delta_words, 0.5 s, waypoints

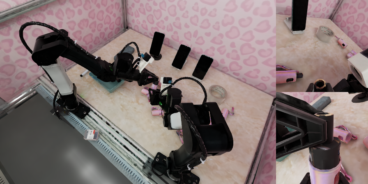R 82 645 471, -41 31 86, 87 41 27, 31. L 89 584 502, 96 28 5, 17 -41 -89, 13. Camera 733, 0 81 58, 100 0 0

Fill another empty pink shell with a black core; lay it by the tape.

R left 3 up 1 near 1 ccw 1 close 31 L left 8 down 12 near 6 tipaway 2 cw 1 tipleft 2 close 13
